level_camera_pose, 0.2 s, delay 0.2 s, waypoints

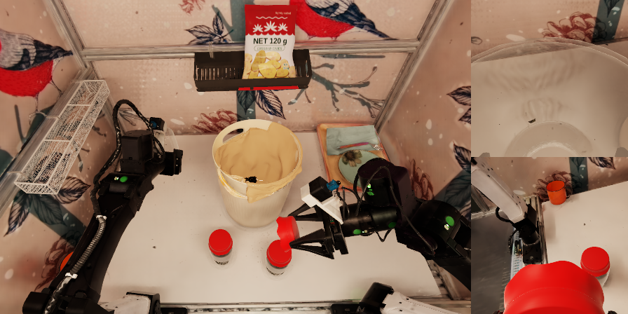R 111 512 233, -91 41 1, 11 21 97, 64. L -215 578 506, 9 53 84, 99 5 -14, 74. Camera 876, -2 77 64, 100 2 0
R528628308409541501511521597064 L446644376509553584599505486074

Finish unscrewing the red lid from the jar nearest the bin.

R524629306405531497510540591054 L441654377504548588600501494065
